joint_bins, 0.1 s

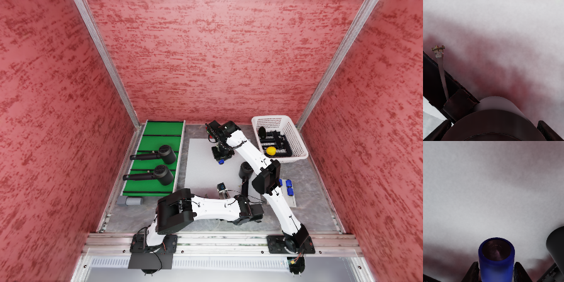R joints 39 143 151 -95 0 24, 370 1 132, 6 4 -100, 26 -96 -2, 28. L joints -78 114 81 -65 -34 -103, 157 -5 66, 53 22 -82, 37 -93 -1, 73. Camera -119 57 893, 63 0 -78, 0 -100 1

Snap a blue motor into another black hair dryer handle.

128 128 128 128 128 128 0 128 128 128 128 128 128 92
